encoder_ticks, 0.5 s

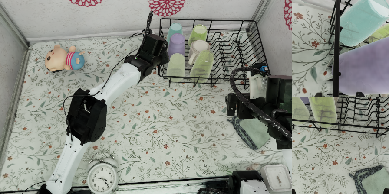R joints -3 51 61 -60 -2 -1, 243 -311 247, 68 -1 -74, -1 -100 0, 92. L joints -37 145 125 -19 -7 -42, 547 -94 110, 70 -39 -60, -9 -88 47, 35. Camera -40 -3 835, 47 -1 -88, -7 -100 -2
2008,2625,2738,1364,2025,2031,92,1625,3694,3476,1836,1972,1575,35

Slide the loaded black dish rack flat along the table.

2010,2627,2754,1368,2022,2029,93,1625,3694,3476,1835,1972,1575,36
